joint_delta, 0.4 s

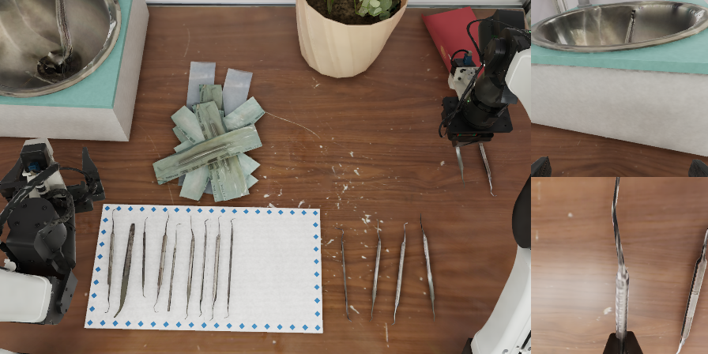R joints -7 123 100 -64 -1 -7, 412 -353 54, -2 1 -100, 2 -100 -1, 5. L joints -5 92 10 70 -18 2, 354 327 96, 95 22 -21, 20 -97 -10, 92. Camera -2 -1 850, 40 -1 -92, -1 -100 1

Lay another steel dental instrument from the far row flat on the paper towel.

R599390370522498606495
